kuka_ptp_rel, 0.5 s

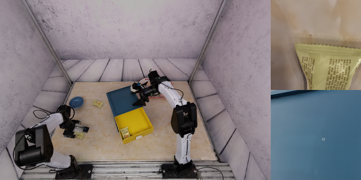R joints 17 115 106 -64 -58 -72, 375 -44 235, -8 85 -51, 99 12 4, 86. L joints 14 87 46 -46 3 112, 237 358 38, 7 -5 -100, -99 14 -7, 63. Camera -126 -58 892, 66 0 -75, 0 -100 -1

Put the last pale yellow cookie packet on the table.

R: PTP_REL {A1 -0.02, A2 0.11, A3 0.18, A4 -0.19, A5 0.00, A6 -0.10}
L: PTP_REL {A1 -19.94, A2 -16.60, A3 6.39, A4 -17.42, A5 -1.28, A6 -8.92}
